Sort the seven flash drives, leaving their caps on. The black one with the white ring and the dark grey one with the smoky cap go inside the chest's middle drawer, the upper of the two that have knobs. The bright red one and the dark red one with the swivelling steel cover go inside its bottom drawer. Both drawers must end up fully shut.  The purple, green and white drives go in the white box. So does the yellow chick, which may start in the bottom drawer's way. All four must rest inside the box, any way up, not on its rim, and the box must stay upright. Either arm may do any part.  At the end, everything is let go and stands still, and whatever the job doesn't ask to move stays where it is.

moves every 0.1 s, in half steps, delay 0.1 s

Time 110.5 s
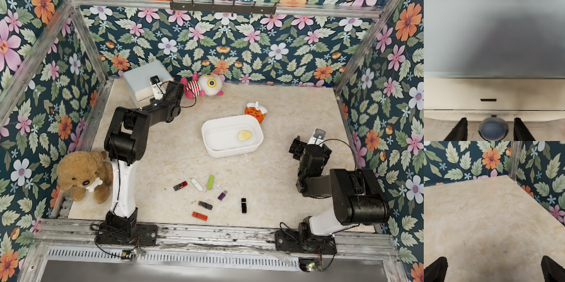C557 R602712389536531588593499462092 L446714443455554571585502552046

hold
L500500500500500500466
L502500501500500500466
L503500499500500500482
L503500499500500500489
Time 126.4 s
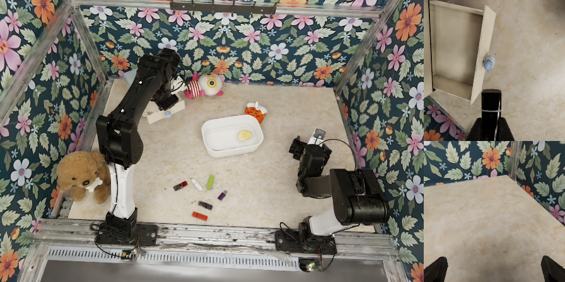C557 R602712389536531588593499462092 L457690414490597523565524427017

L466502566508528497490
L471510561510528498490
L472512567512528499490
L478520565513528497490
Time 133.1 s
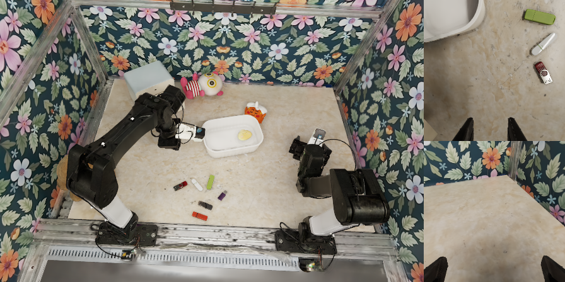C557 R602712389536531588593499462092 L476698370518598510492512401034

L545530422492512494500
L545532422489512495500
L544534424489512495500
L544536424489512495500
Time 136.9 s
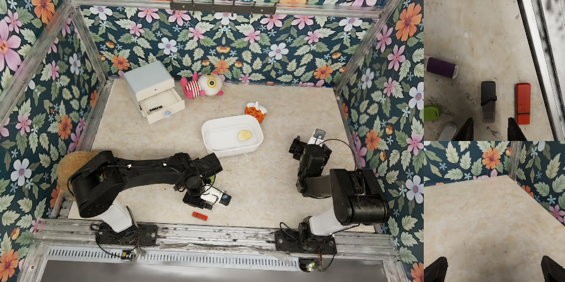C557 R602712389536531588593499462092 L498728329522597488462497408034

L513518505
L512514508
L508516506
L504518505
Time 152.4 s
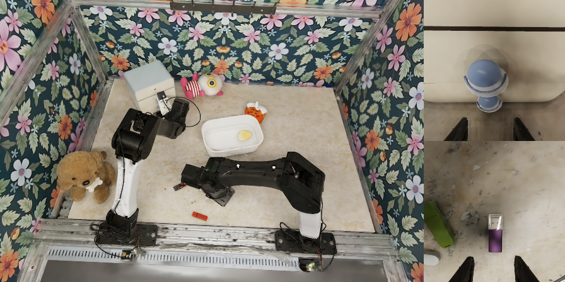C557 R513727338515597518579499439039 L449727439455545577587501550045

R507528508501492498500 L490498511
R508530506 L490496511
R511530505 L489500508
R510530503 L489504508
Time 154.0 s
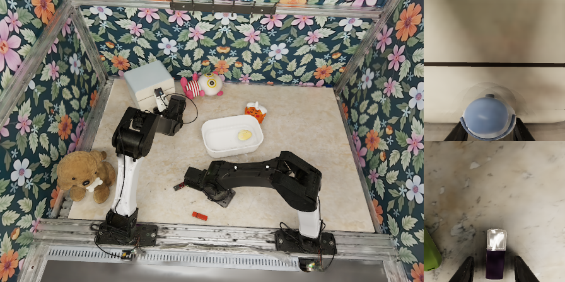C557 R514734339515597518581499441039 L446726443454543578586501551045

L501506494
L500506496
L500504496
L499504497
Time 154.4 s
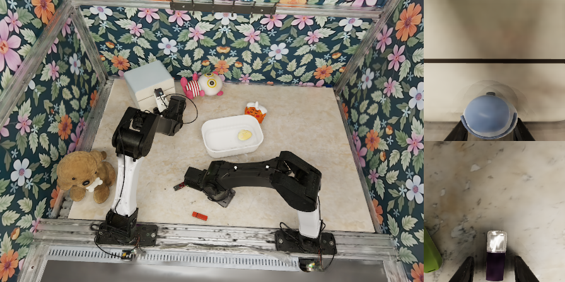C557 R514734339515597519581499442039 L446727443454543577586501551045

L499502497
hold
hold
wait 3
L500500500502498501467
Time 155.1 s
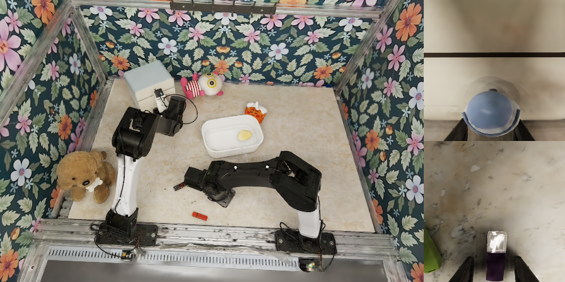C557 R514734339515597519581499442039 L446727443454544577586502551045

L500500500502498501467
L500500500502498501481
L498498499502498501489
L511498479502498501489
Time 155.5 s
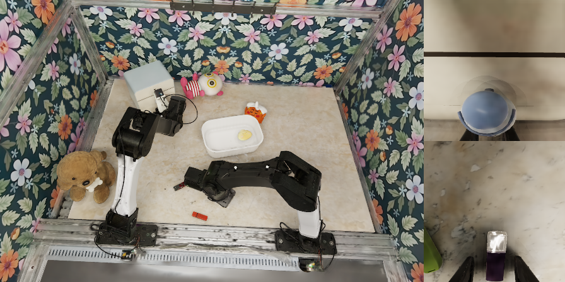C557 R514734339515597519581499442039 L446727443454544577586502551024

L522500457502498501489
L535500437
L538498430
L528498445
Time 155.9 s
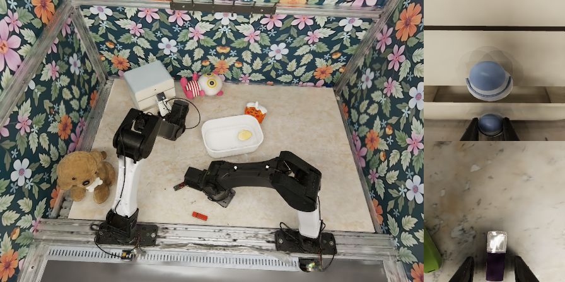C557 R514734339515597519581499442039 L450728436453542578586501551024

L524496454
L521496459
L521496459
L516494464
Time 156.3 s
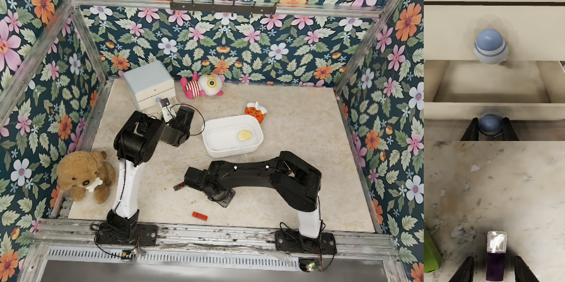C557 R514734339515597519581499442039 L454728430453541578586501551024

L514494469
L512494472
L511494474
L511492474
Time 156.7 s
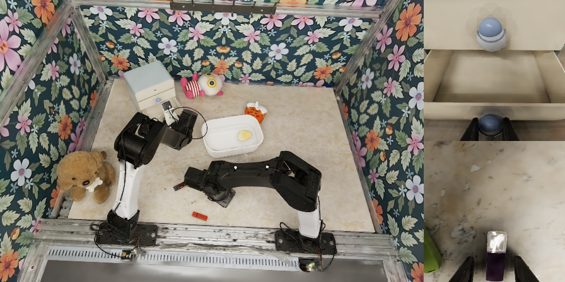C557 R514734339515597519581499442039 L456728427453541578586501552024

L511492474
L509492478
L505492482
L502492487
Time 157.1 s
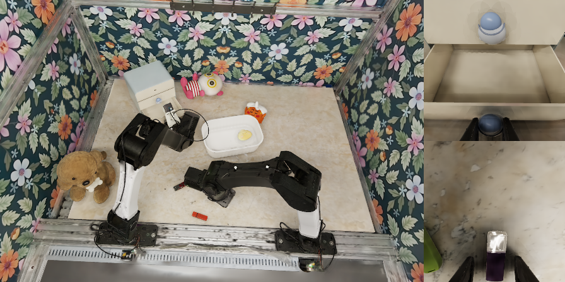C557 R514734339515597519581499442039 L457728425453542578586501552024

L501492489
L501492489
L501492489
L500492491
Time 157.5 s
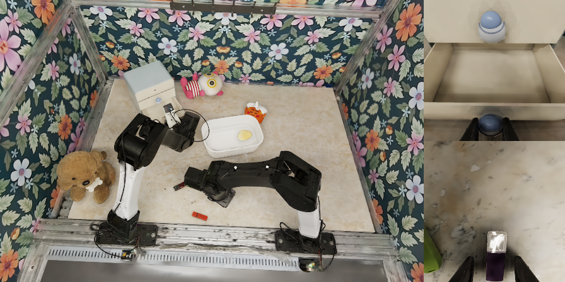C557 R514734339515597519581499442039 L457728424453542578586501551024

L498494495
L498494499
L497496501
L497496501
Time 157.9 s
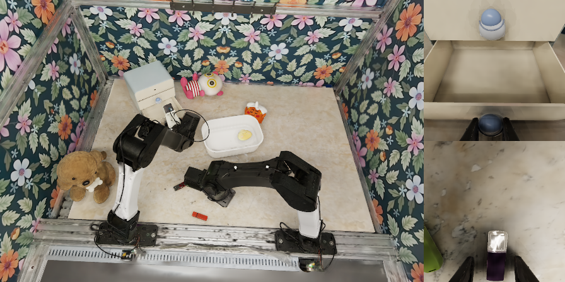C557 R514734340515597519581499442039 L457727424453543577586501551024

L497496501
L497496501
L497496501
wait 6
R501502498500500500469 L500496500499500502523
R501502498500500500469 L500498500499500502523
R501502498500500500485 L502498501500500500517
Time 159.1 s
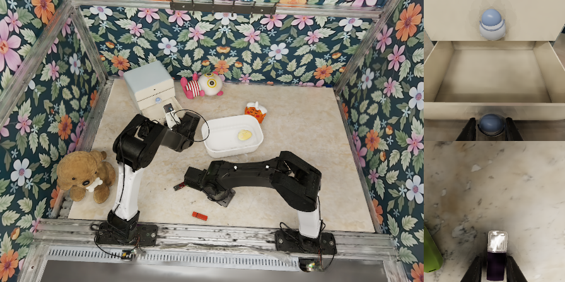C557 R514734340515597519581499442016 L457727423452543576586504551045

R501502498500500500493 L504496505
R500476504500494500493 L517496484503504495500
R501450512500488500493 L530496464501508494500
R501428530500480500490 L538496448497524492500
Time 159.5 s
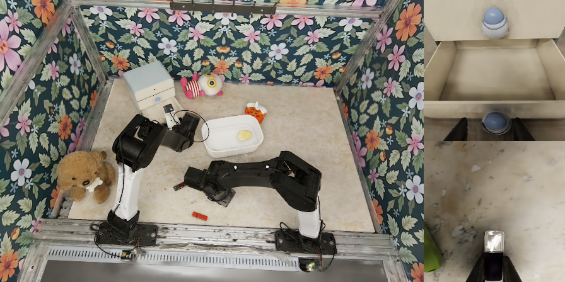C557 R514733340516597519582498443016 L457728420453544576586506550046

R501414546502474501490 L542494445497536489500
R503412560502470501490 L538494448493546487500
R506416566502468501490 L544492453494552486500
R507424569503466499490 L554492456492558485500
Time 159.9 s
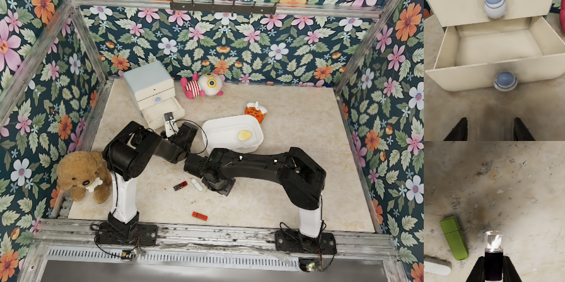C557 R513723349513597520587499451016 L459727409466549580593507535046

R509428570503464499490 L559492456492560485500
R506430571503464499490 L560494454491562486500
R505434574501462498490 L560492452490562488500
R504446576501462498490 L558494449488564489496
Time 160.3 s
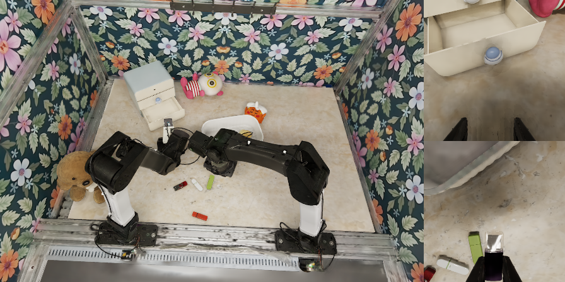C557 R514713362509597523593500463016 L463726399488555583599506510046

R501460577499460497490 L557494446488564489500
R502478575496460495490 L556496443487564491500
R498486578495460497490 L550502438485562494500
R495492580496460500490 L547506434483562498500
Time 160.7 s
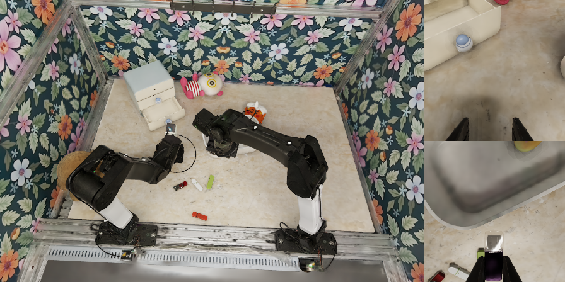C557 R515707376507597524597499478016 L468724390512559580598503483043

R493498580496460500490 L545508429482562500500
R491510579497460501490 L544510428481562502500
R489518578497460501490 L541510424481562502500
R489530573496460503490 L540512422480564503500
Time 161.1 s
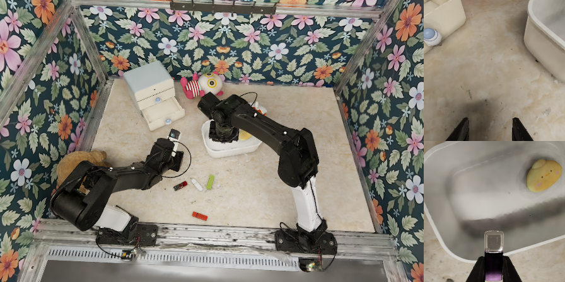C557 R516709389505597524600497493016 L472723381530564571591503458043

R485536573499462506490 L539512419479564505500
R483544563501462507490 L538512416479564505495
R479550559503462508490 L538512414479562505495
R474554547504464509490 L537508415481562506500
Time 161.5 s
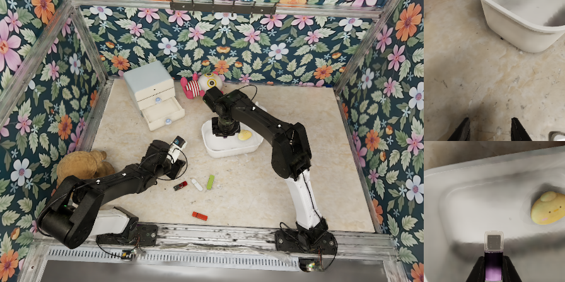C557 R518717398503598521600495508016 L475723370544570556576504435038

R472558537505466512490 L537504415481562506500
R473556527505474512490 L538500416484564505500
R477560515504482509490 L539492419487564504500
R478562511504488509490 L543486421487564503500
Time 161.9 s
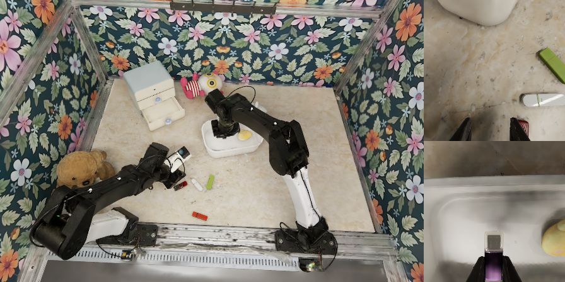C557 R517725402499598521598496520016 L477725358551577538556503417038

R479564510504492509490 L543484421487562503500
R479544510504494509490 L541484420489562503500
R478526511504496509490 L538486418488562505500
R479510510504496509490 L536486417488560505500
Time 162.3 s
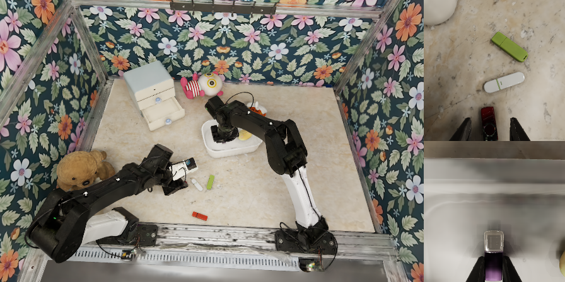C557 R517732402499598521597496522016 L481724348554582520530503405038

R483504507503498508490 L535484419489560503500
R484506505503498508490 L535484419491558504495
R485506503501498507490 L531486422490556506495
R487506503501498507490 L526486441490542502500
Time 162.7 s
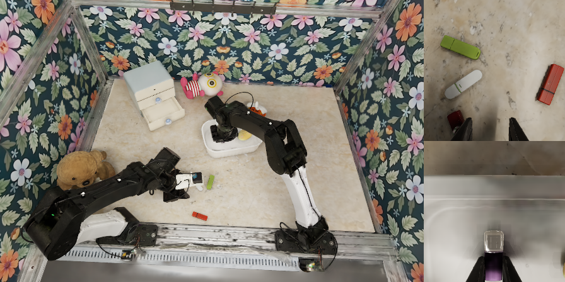C557 R516732403497597523597498522016 L484723336551586504502503400034

R493506501 L522488448490536502500
R496506498 L521492450490534502500
L526490450490534502500
L524490463491526500500
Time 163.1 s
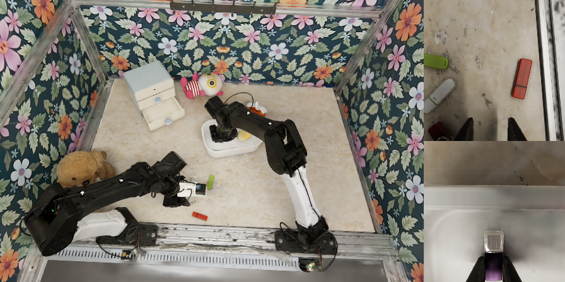C557 R515733403495597523597500523016 L485723330548588495485503401034

L521492468491522500500
L519496472491520500500
L518498473491520500500
L519498476492518498500
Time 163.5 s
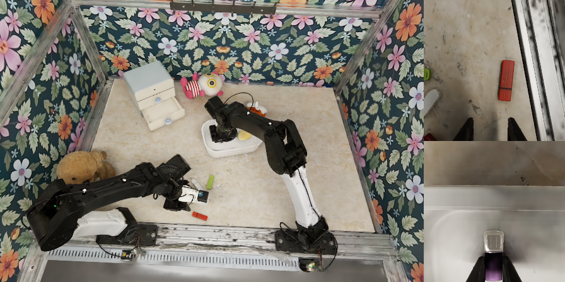C557 R515733403494597523597500523016 L486724326544589490475502403034

L519498476492518498500
L521498477492518498500
L519496481492514498500
L518492487493508496500
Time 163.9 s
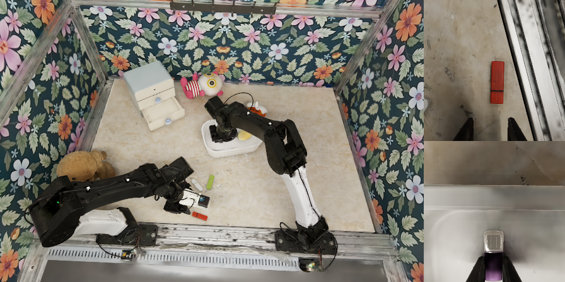C557 R515733403494597523597500523016 L486725324542590487468501405034

L519490489493506496500
L518490491493504496500
L517490493493504496500
L515490492491502495500
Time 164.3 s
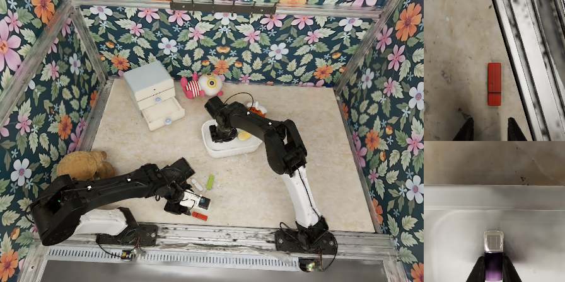C557 R515733403494597523597500523016 L487725323542590487467501406034

L513492493491502495500
L509494491493502496500
L506496492495502497500
L504498493
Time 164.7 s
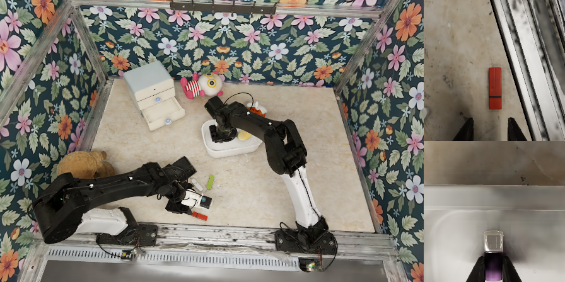C557 R515733403494597523597500523016 L488724323543589484466500406034

L502498496
hold
hold
hold
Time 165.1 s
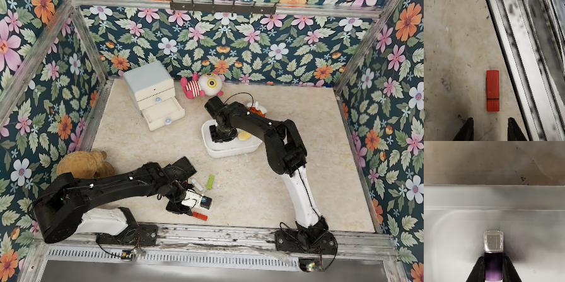C557 R515733403494597523597500523016 L489724322543589483466499406034

hold
R502500501500500500516 L507510499505496512500
R502500501500500500516 L513520496508494524500
R500500500500500500513 L517532497512492533500
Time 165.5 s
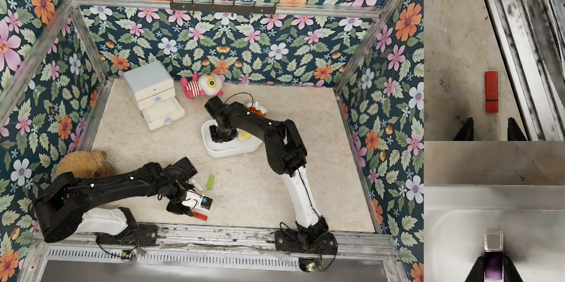C557 R515733403494597523597500523030 L490725321540590482464497407034

L512536508515486532500
L503534515517484529500
L500522518515486519500
L499518520512488511500
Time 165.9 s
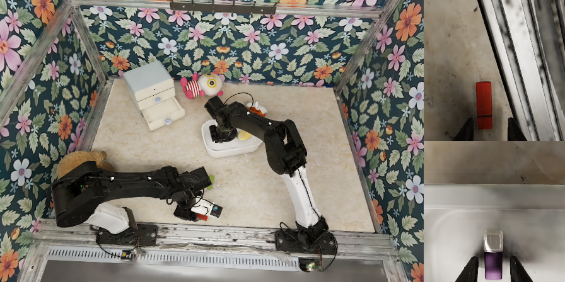C557 R515733403494597523597500523030 L492730319526596486466495406034

L500516518511490505500
L499520515510494503500
L498524513508496502500
L496528512508496502500
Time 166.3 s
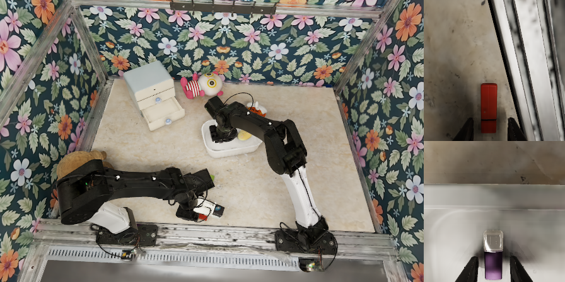C557 R515733403494597523597500523030 L493731320525596489469497405034

L491528509507496504500
L490524506506496505500
L490518506504498505500
L490516506504498505500
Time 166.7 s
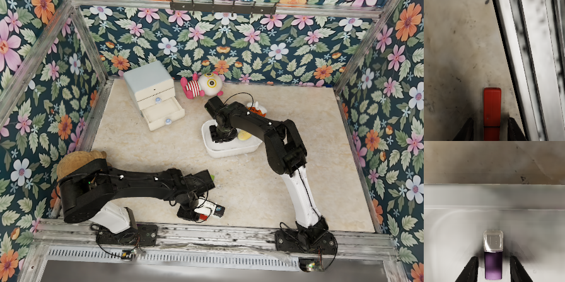C557 R515733403494597523597500523030 L493733321525596489469497405034

L490514506505498503500
L490512506505498503500
L490512506504498505500
L493506505
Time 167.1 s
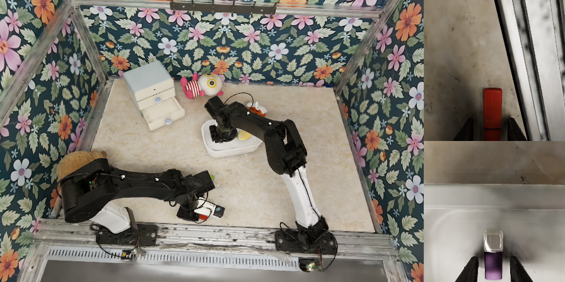C557 R515733403494597523597500523030 L492734321524597490469498405034

L496504503
hold
hold
hold
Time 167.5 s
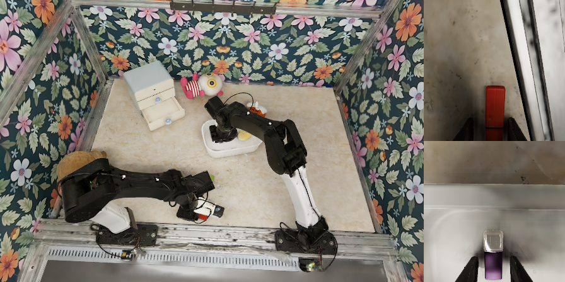C557 R515733403494597523597500523030 L492734322523597492470499405034

hold
L498500499500500500474
L498500499500500500474
L498500499500500500487
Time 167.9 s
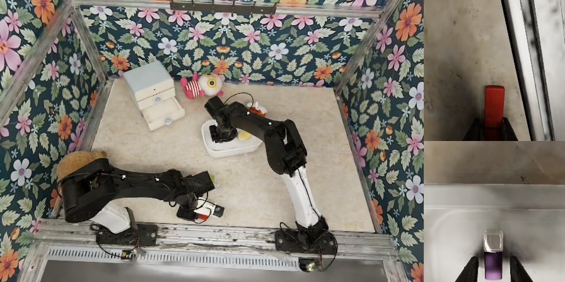C557 R515733403494597523597500523030 L492734322524597492470499405016

L499500497500500500492
L495474504500498500492
L492450512503494499492
L484432535505490498490
L483418554506486496490
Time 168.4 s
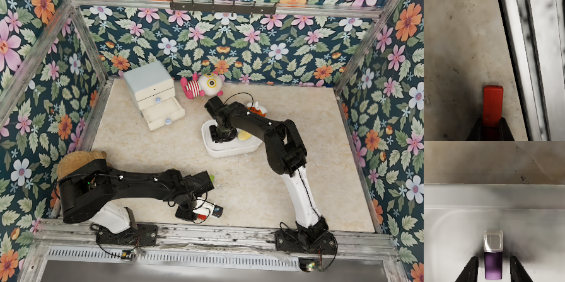C557 R515733403494597523597500523030 L490731322523597492471499404016

L476424573508484497490
L467436573507488499490
L462442570508492502490
L463442571509494500490
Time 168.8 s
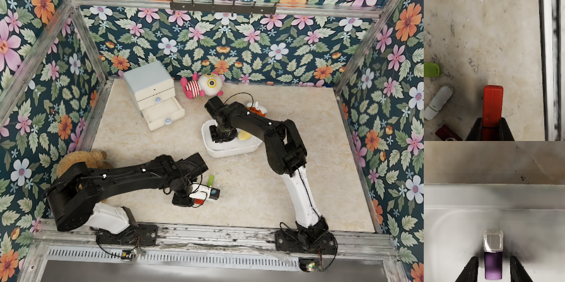C557 R515733403494597523597500523030 L487722334524597498483502401016

L469438574510496498490
L468438576510496498490
L468438576510496498490
L467442573507496499490
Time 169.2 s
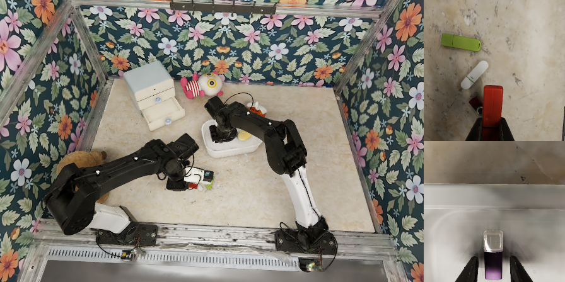C557 R515733403494597523597500523030 L482714346525597504490507401016

L465448572506496501490
L465452572506494501490
L465454572506494501490
L466454575507494499490
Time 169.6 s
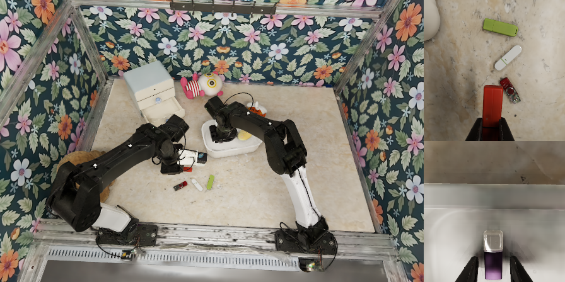C557 R515733403495597523597500523030 L476708358524597509497510401016

L467458577507494499490
L466460579507494499490
R500474500 L466462579507494499490
R500448500 L466464579507494499490
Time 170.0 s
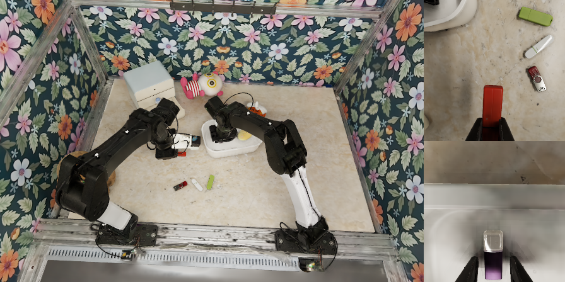C557 R515733403495597522597500523030 L470703371523596514504513401016

R499420497500504500500 L465466581507492499490
R496400495502508501500 L465470581507492499490
R495398475502512501500 L464474583507492499490
R496402455503516499500 L462478584507492499490
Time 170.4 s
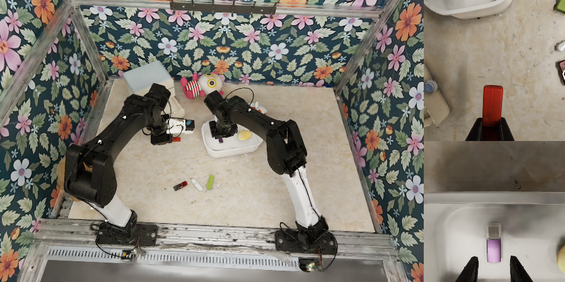C557 R514724403496598521598500520030 L465700384521596518510516402016

R490408432503516499500 L461482585509492500490
R483404424505516503500 L462486586509492500490
R483416419507518504500 L462490586509492500490
R489432416505520503500 L462492591511490501490
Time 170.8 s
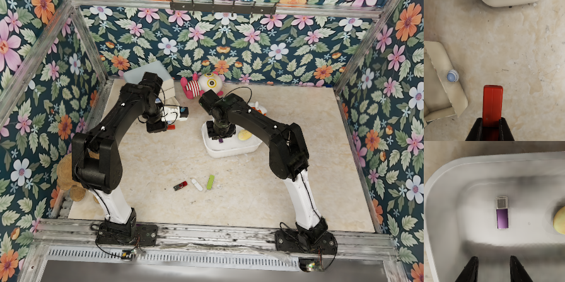C557 R511715393498598521599499515030 L459700397519596521516518403016

R490454414504522500500 L460496592511490501490
R490466414504524500500 L461498593513488502490
R490478414504524500505 L460504592513488500490
R491482417505526503505 L461508590515488501490
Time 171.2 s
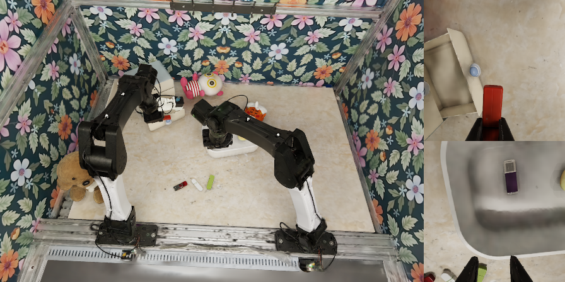C557 R508713378501598520600497507032 L454703409517595525522521405016

R491490421507526504500 L461514588514488503490
R488496427509526505500 L462518586514486503490
R483502433510524507500 L467526582514484503490
R481508436512524508500 L466532575517482502490
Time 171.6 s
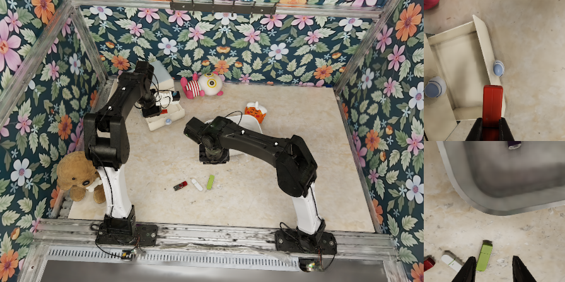C557 R507717364506598519600494498035 L449709420514595528527524407016

R481514441512524508500 L470540568517482502490
R482514448512522508500 L473540561517484502490
R483502467511518510500 L478534543513486502490
R487500477511518510500 L481536533510488503490
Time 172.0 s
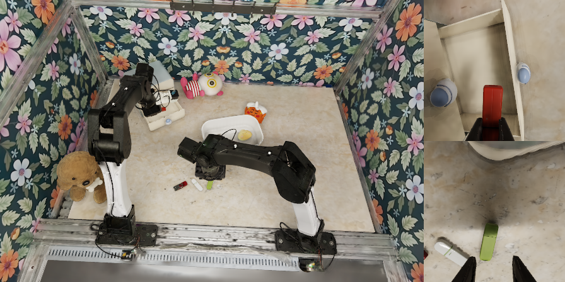C557 R504723354508598519599493491035 L447716426511594534533529410016

R489500483511516510500 L484534528508490502490
R491504482510512507500 L485534524509490500490
R491502482510510507500 L487532520507492499490
R493492492508508506500 L488528519506492501490
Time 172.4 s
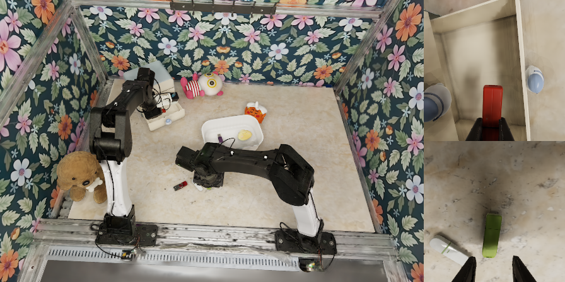C557 R503727350508598520599495485035 L446721428509593535536530412016

R496486500509506505500 L490520520506494501490
R498482504509504505500 L491518518506496501490
R500482504507502504500 L491520513
R501482503507500504500 L491522513
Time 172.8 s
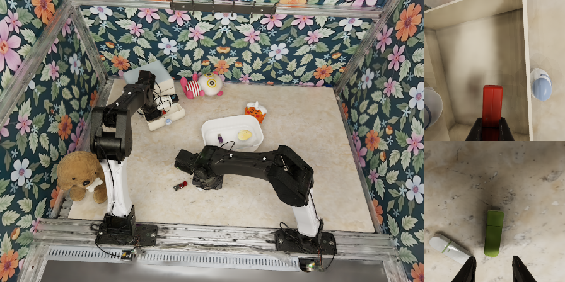C557 R503727350507598521598496483035 L445724428508593537537532413016

R502482501505500503500 L494522512
R502482501505500503500 L494516512
R499484502 L492510512
R500490500 L492506512
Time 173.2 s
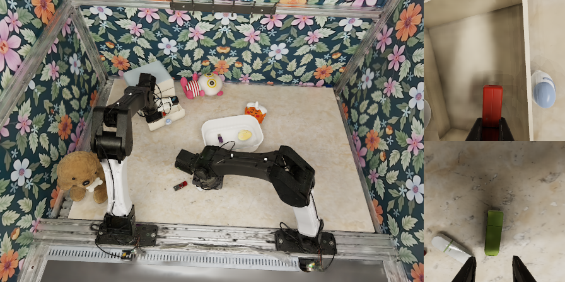C557 R503725350506597523598498483035 L445726428508593537537532413016

L492504512
L493504510
L493506510
L494504508
